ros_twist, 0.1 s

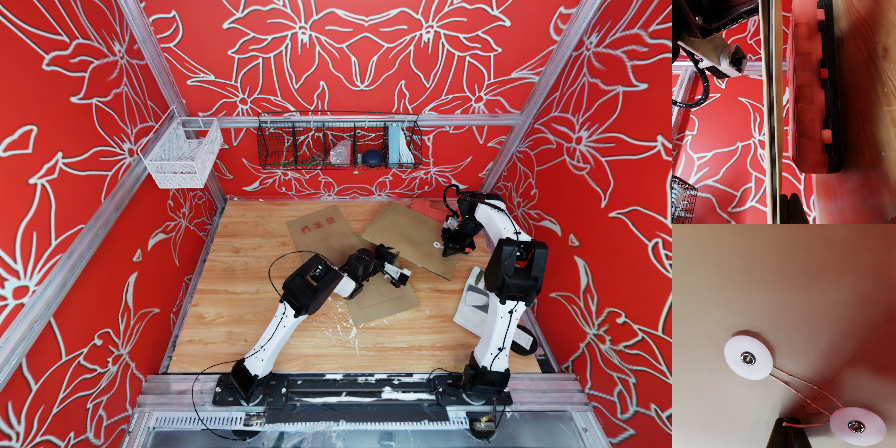R 396 -311 96, -5 23 -97, -11 -97 -22, 0. L 424 -155 81, 57 -82 -3, -3 1 -100, 3. Camera -130 65 881, 65 0 -76, 0 -100 -1

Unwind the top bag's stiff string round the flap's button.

right_twist: {linear: {x: 0.060, y: -0.025, z: -0.004}, angular: {x: -0.15, y: -0.29, z: -0.02}}
right_gripper: {position: 0.000}
left_twist: {linear: {x: 0.000, y: 0.000, z: 0.000}, angular: {x: 0.00, y: 0.00, z: 0.00}}
left_gripper: {position: 0.000}
